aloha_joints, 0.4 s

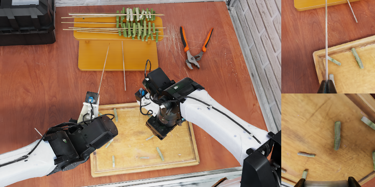R joints 32 91 63 -62 0 -12, 230 -164 83, -1 0 -100, 68 -73 0, 52. L joints -59 87 48 -19 -32 -39, 252 50 92, 67 -11 -73, -18 -98 -2, 1. Camera -4 -5 872, 40 -11 -91, -5 -99 10
[-1.033, 1.527, 0.836, -0.338, -0.556, -0.684, 0.01, 0.564, 1.586, 1.097, -1.081, 0.007, -0.204, 0.59]

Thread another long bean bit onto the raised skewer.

[-0.695, 0.894, 0.435, -0.336, -0.017, -0.003, 0.00, 0.612, 1.761, 1.380, -1.187, 0.012, -0.926, 0.56]
